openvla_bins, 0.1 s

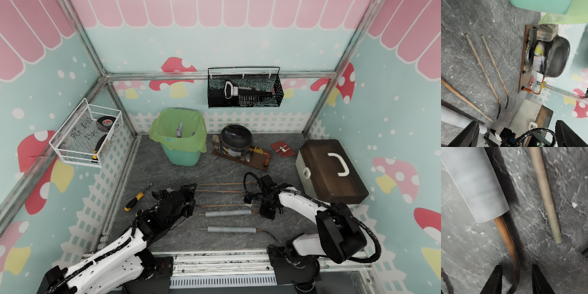R 213 322 894, -9 61 79, 32 -73 60, 27. L -116 203 787, 37 -27 89, 15 -93 -34, 74. Camera 908, 2 -63 -77

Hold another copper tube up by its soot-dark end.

128 128 128 128 128 128 72 128 128 128 128 128 128 201
